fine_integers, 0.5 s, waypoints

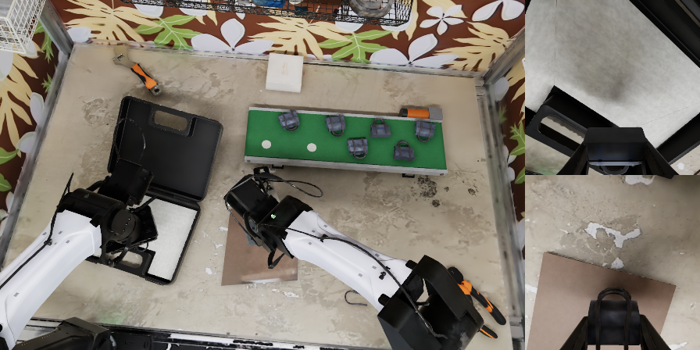R 278 -9 54, 29 6 -96, 26 -97 2, 44. L 225 259 69, 8 5 -100, 43 -90 -1, 44. Camera 62 -3 875, 37 2 -93, 8 -100 1
27794,-915,5431,-30627,-4030,-4607,4438,22518,25924,6883,-30339,-6818,-1332,4419

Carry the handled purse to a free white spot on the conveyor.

35074,-4130,8094,-30223,-5266,-4375,3412,22735,20478,6379,-31323,-65,-1362,3356
